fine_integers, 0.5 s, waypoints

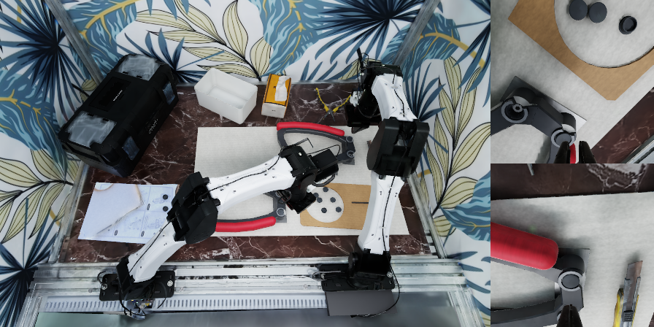R 456 -380 84, -2 0 -100, -6 -100 0, 0. L 200 -142 88, 4 -9 -99, -83 -56 2, 10. Camera -114 6 887, 49 -1 -87, -4 -100 -1
45645,-38002,8444,-31367,955,266,0,20012,-14234,8848,27122,-14458,1167,982

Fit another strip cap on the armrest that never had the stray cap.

45652,-38003,8452,-31367,955,269,0,23329,-26292,6344,23790,-13223,7780,2383
